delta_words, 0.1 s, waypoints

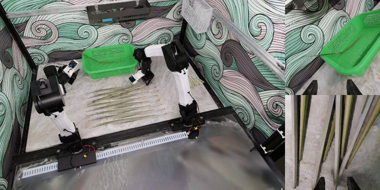R 25 895 891, 1 100 -1, -48 2 88, 32. L -393 738 848, 30 16 94, 77 54 -34, 41. Camera 929, 0 75 66, 100 0 0

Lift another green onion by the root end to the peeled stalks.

R down 13 away 4 tipaway 0 L down 1 tipaway 0 open 1
